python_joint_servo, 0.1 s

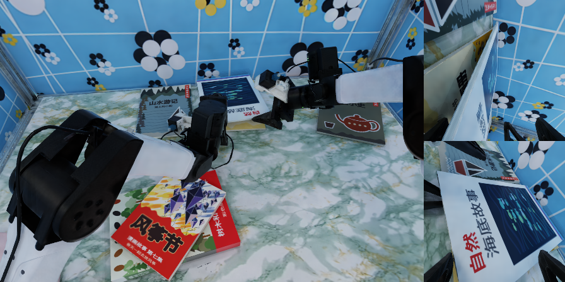R joints 3 134 93 -5 -47 -61, 554 -155 67, 45 75 -49, 88 -29 37, 93. L joints -38 140 87 37 -24 -102, 538 -37 63, 93 -23 -28, 29 1 96, 93. Camera 21 3 542, 65 -2 -76, -7 -100 -3
right.servo_j([0.053, 2.334, 1.627, -0.089, -0.817, -1.069])
right.gripper.move(0.093)
left.servo_j([-0.665, 2.441, 1.514, 0.638, -0.420, -1.772])
left.gripper.move(0.093)

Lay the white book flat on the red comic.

right.servo_j([0.040, 2.306, 1.638, -0.041, -0.777, -1.064])
left.servo_j([-0.652, 2.449, 1.536, 0.620, -0.404, -1.760])
